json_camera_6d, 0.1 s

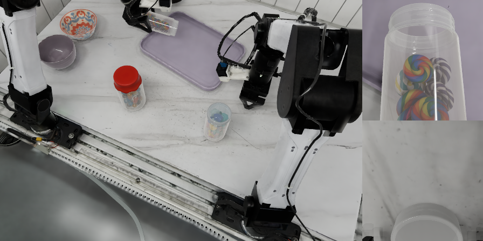R 206 -76 777, -2 46 89, 34 -83 44, 81. L -100 -318 850, 42 34 84, -17 94 -30, 54. Camera 681, 0 -45 -89
{"right": {"position": [0.206, -0.076, 0.777], "rotation": [-0.941, -0.308, 0.142, 0.339, -0.834, 0.437], "gripper": 0.081}, "left": {"position": [-0.100, -0.318, 0.850], "rotation": [0.894, 0.018, -0.448, -0.168, 0.940, -0.298], "gripper": 0.054}}

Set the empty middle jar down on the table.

{"right": {"position": [0.207, -0.090, 0.743], "rotation": [-0.938, -0.306, 0.163, 0.347, -0.832, 0.432], "gripper": 0.081}, "left": {"position": [-0.109, -0.312, 0.840], "rotation": [0.928, 0.079, -0.364, -0.202, 0.929, -0.312], "gripper": 0.049}}
